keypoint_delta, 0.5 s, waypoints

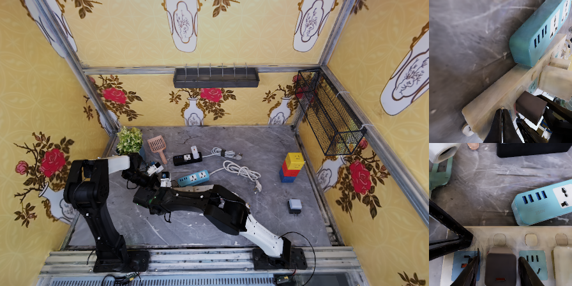R -214 825 389, -3 78 63, 100 -1 6, 44. L -262 841 418, 69 71 -13, 70 -70 -13, 0. Camera 882, -1 76 65, 100 1 0

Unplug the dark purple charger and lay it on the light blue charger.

R501484501543500503456500498 L501508500491508495490507495
